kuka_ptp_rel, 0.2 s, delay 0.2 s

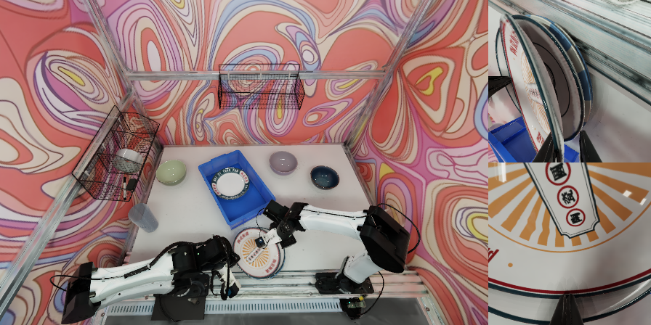R joints 53 92 52 -44 -7 -59, 151 -68 40, -4 16 -99, 93 37 3, 0. L joints -70 40 19 -33 -2 90, 76 103 73, 23 -56 -80, -28 75 -60, 22. Camera -128 66 890, 64 0 -77, -1 -100 -1

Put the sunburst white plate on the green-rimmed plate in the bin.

L: PTP_REL {A1 0.26, A2 0.18, A3 0.20, A4 -0.16, A5 0.30, A6 0.08}
L: GRIP(4.2)
